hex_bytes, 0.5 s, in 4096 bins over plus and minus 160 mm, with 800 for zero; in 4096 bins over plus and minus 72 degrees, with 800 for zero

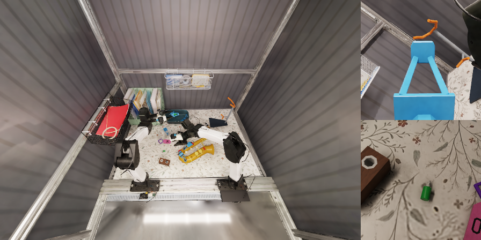R -49 759 390, -74 65 -18, -31 -10 94, 33. L -73 578 523, 97 -4 24, 18 79 -59, 31. Camera 897, -1 77 63, 100 1 0

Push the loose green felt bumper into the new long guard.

8207BB9CD7AD79A8B19FC8087FC7F7800800800FFF
